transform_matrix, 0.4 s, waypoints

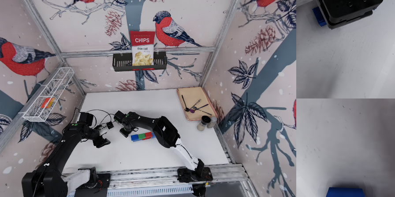R 300 117 18, 15 19 -97, 77 -63 0, 53. L 214 229 127, 19 -43 -88, -90 -44 1, 73. Camera -125 -28 871, 66 -2 -75, -5 -100 -2
right matrix: 0.614 0.774 0.154 0.300 0.751 -0.633 0.189 0.117 0.244 0.000 -0.970 0.018; gripper: 0.053
left matrix: 0.390 -0.900 0.194 0.214 -0.794 -0.435 -0.425 0.229 0.467 0.012 -0.884 0.127; gripper: 0.073

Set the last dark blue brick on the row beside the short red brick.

right matrix: 0.615 0.773 0.154 0.300 0.750 -0.634 0.189 0.117 0.244 -0.001 -0.970 0.018; gripper: 0.020
left gripper: 0.074
